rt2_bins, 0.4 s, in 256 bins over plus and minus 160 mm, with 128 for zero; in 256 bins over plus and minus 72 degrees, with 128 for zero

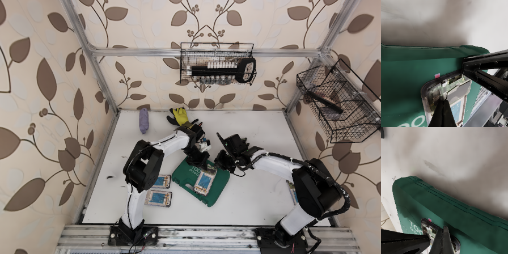R 304 -56 74, 26 50 -83, -37 -74 -56, 0. L 283 1 75, -25 -50 -83, -37 -74 56, 0. Camera -135 62 899, 63 1 -77, 1 -100 -1

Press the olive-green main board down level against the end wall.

0 125 127 143 120 133 130 205 146 161 155 129 128 130 255
